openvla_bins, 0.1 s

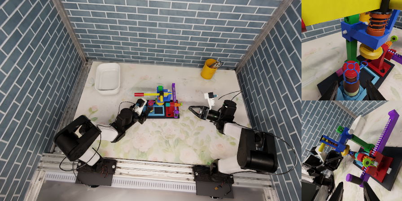R 225 44 867, -89 -30 33, 34 2 94, 31. L -24 39 898, 63 -49 60, 75 58 -32, 45. Camera 911, 2 -51 -86

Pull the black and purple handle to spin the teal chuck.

128 129 128 131 129 123 86 122 129 125 124 127 131 128
